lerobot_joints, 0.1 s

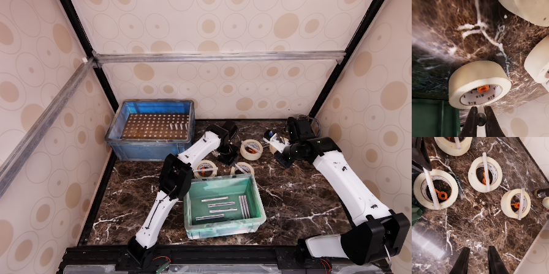R joints 12 79 77 -57 1 -35, 335 -236 217, 49 10 -86, 65 -70 29, 20. L joints -37 140 131 -67 23 -87, 382 -70 81, -7 -45 -89, 74 -62 26, 11. Camera -126 66 886, 64 0 -77, -1 -100 0
{"right_j1.pos": 12.3, "right_j2.pos": 79.4, "right_j3.pos": 77.2, "right_j4.pos": -57.5, "right_j5.pos": 0.5, "right_j6.pos": -35.2, "right_grip.pos": 22, "left_j1.pos": -37.4, "left_j2.pos": 140.5, "left_j3.pos": 131.3, "left_j4.pos": -66.7, "left_j5.pos": 23.1, "left_j6.pos": -87.1, "left_grip.pos": 12}

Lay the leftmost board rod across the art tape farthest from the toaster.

{"right_j1.pos": 12.3, "right_j2.pos": 79.4, "right_j3.pos": 77.2, "right_j4.pos": -57.5, "right_j5.pos": 0.5, "right_j6.pos": -35.2, "right_grip.pos": 22, "left_j1.pos": -37.2, "left_j2.pos": 141.3, "left_j3.pos": 129.1, "left_j4.pos": -62.7, "left_j5.pos": 22.5, "left_j6.pos": -87.3, "left_grip.pos": 8}
